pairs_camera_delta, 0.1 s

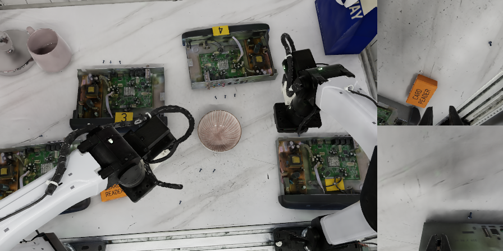R 255 7 819, 2 37 93, 100 -4 0, 4. L -115 124 717, 0 33 95, 66 71 -25, 18. Camera 833, 0 -32 -95

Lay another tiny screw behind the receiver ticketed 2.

R: position x=+8 y=-13 z=+29 rotation rx=+2.8 ry=+0.2 rz=+0.7 grip=-4 | L: position x=+66 y=+26 z=+0 rotation rx=+0.2 ry=-3.9 rz=-10.1 grip=+1
